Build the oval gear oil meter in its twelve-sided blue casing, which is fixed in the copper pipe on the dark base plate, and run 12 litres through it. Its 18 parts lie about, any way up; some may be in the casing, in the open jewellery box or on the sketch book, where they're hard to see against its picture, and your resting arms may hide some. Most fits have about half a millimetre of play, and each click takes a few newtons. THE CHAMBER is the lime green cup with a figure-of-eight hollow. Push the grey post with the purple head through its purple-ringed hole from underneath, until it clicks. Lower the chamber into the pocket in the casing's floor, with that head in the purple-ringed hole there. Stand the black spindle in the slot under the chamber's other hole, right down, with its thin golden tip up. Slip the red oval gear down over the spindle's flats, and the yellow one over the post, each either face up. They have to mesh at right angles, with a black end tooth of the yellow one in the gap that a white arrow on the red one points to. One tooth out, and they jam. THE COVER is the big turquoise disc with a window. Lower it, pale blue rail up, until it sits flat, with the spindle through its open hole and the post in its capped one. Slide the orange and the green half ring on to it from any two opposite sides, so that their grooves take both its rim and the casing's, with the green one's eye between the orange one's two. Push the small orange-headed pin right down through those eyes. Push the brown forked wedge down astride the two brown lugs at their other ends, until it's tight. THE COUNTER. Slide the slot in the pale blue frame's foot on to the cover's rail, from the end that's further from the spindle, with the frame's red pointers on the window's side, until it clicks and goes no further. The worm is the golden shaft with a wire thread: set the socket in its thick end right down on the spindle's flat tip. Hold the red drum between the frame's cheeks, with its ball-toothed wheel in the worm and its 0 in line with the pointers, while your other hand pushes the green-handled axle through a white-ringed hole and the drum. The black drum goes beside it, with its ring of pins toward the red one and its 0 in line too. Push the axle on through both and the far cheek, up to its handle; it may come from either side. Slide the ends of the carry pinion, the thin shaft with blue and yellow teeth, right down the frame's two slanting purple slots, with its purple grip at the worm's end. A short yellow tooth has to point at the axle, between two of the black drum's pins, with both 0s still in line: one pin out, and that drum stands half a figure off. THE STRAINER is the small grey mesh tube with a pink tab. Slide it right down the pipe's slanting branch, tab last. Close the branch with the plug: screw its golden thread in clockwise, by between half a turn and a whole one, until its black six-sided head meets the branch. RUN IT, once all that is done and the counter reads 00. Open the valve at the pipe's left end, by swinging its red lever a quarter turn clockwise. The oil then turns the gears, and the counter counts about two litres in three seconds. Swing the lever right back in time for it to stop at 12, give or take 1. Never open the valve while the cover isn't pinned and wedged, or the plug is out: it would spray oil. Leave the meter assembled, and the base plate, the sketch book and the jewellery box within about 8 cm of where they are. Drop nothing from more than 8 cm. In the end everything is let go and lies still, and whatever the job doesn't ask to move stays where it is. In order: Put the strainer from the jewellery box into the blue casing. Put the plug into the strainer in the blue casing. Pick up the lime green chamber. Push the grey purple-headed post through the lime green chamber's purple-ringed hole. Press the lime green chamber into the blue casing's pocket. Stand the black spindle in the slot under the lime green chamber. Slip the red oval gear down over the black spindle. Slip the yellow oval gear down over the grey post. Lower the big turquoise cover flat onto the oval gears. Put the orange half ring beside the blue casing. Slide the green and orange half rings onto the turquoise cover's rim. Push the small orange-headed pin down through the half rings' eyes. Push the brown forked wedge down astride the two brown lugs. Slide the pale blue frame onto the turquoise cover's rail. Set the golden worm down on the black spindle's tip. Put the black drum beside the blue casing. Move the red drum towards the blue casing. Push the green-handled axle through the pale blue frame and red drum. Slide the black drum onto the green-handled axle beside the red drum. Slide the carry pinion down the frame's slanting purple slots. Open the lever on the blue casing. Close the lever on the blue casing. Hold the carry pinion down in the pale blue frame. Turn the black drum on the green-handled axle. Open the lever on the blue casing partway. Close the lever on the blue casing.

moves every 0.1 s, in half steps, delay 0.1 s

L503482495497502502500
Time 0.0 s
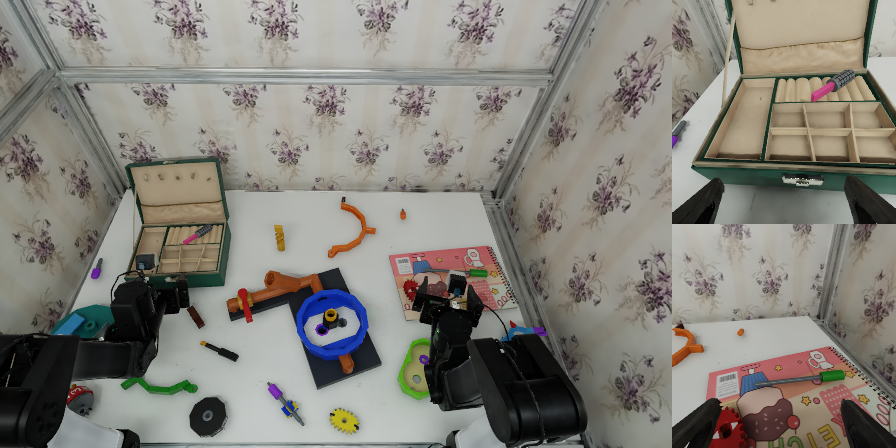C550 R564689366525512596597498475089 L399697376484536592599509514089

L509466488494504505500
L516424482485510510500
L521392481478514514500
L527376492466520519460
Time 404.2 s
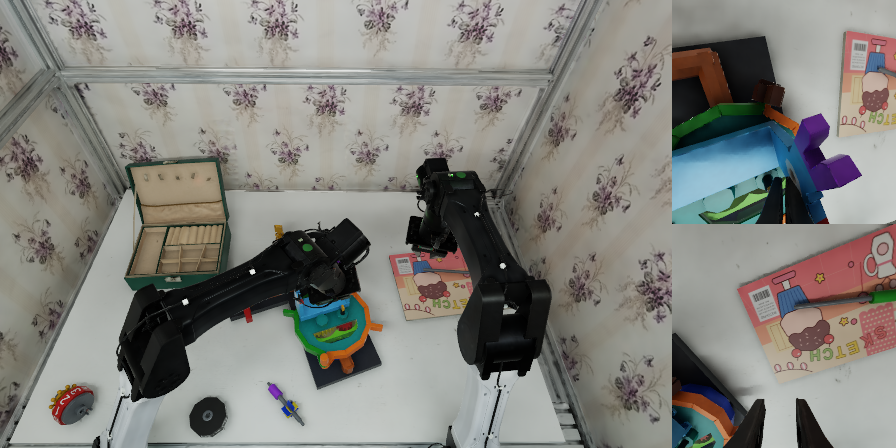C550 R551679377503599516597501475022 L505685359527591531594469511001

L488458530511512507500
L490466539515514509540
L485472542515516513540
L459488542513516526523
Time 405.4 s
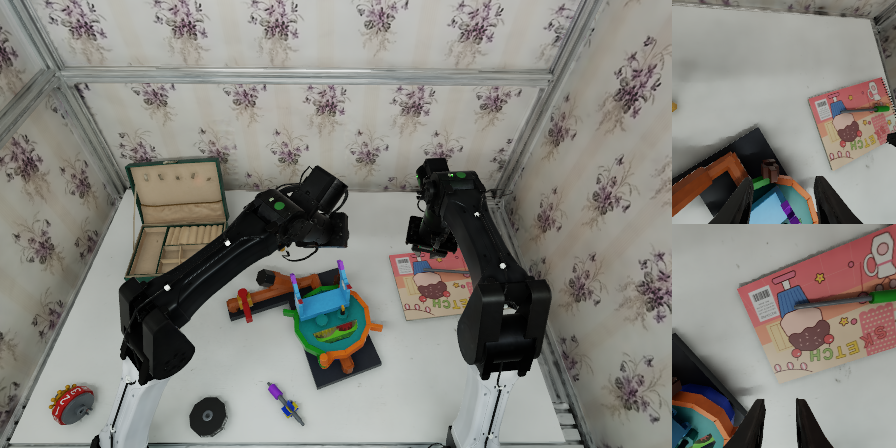C550 R551679377503599516597501475022 L499667382533580550594474479044

L393498551530502522500
L398506545529502521500
L402520544528498519500
L405534541525496519500
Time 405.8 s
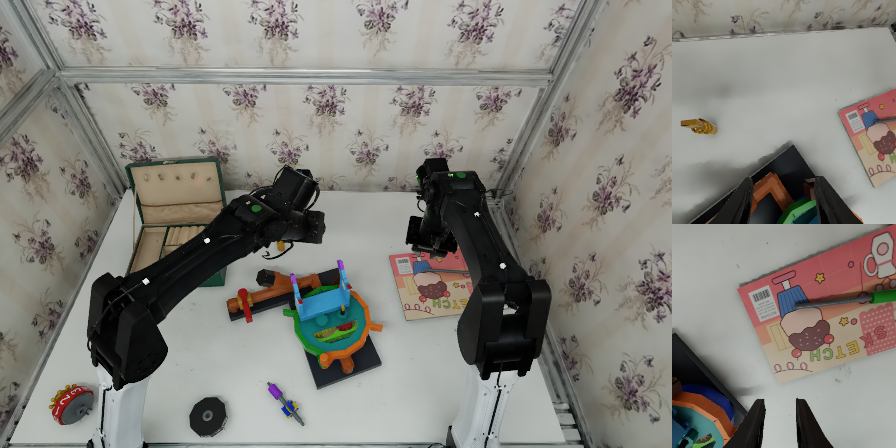C550 R551679377503599516597501475022 L487670391530574560595483474044

L407542537522494518500
L410544535520490520500
L416540533519490518500
L424534526517488515500
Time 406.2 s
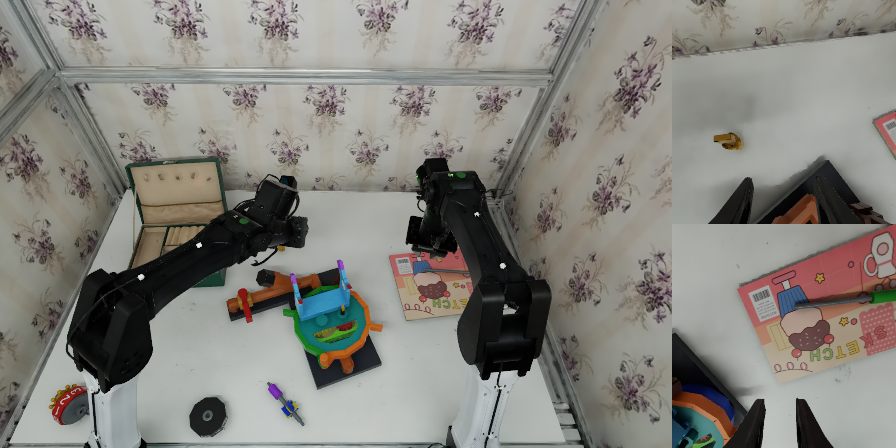C550 R551679377503599516597501475022 L477678397526570567596490473044

L431526519514488515500
L436522512510488513500
L442522507507490512500
L446524502503490513500
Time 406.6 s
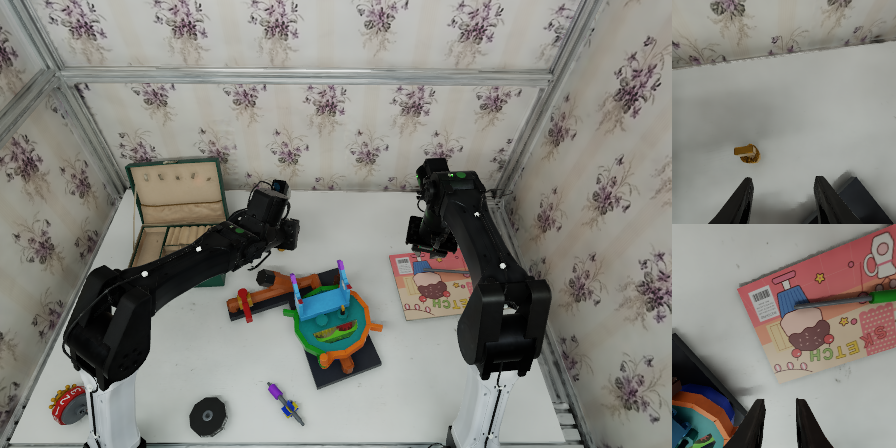C550 R551679377503599516597501475022 L473683402523565573597493475044

L448528498501490514500
L448530495498490514500
L448536492497490515500
L445540492494488515500
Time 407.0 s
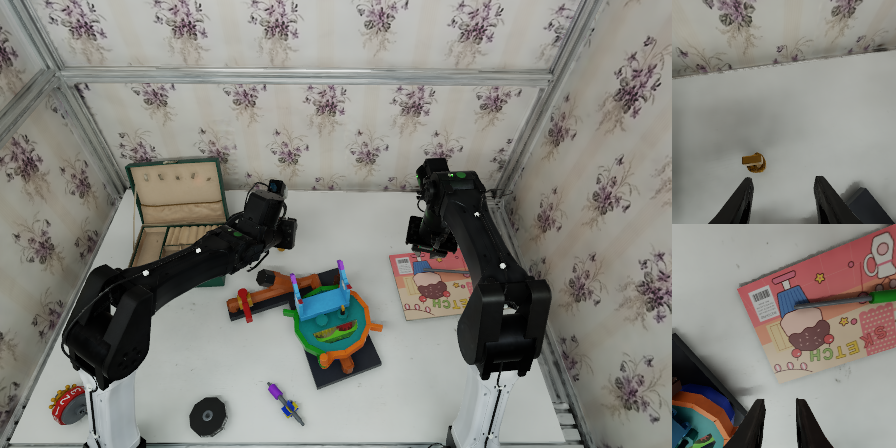C550 R551679377503599516597501475022 L471683404523561576597494476044

L445542492494488515500
L449542489492490516500
L452542487491490515500
L455542485490492516500
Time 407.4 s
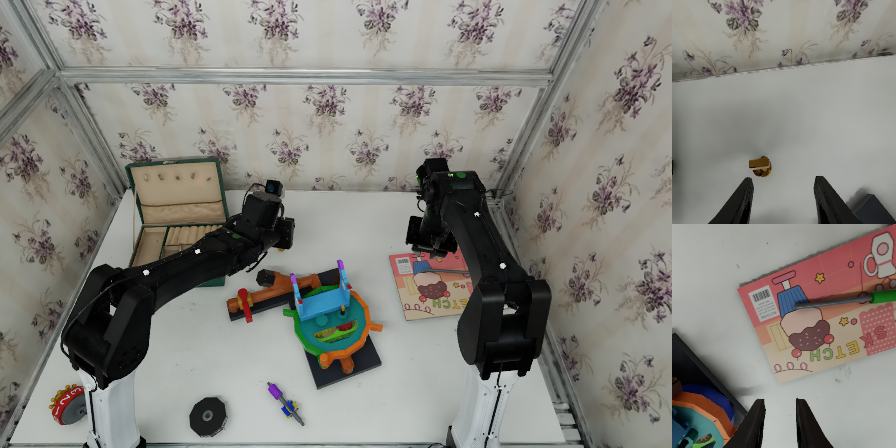C550 R551679377503599516597501475022 L470683405522559578597494477044

L456542483490492516500
L456542483488492517500
L455542482487492515500
L461536482488492514500
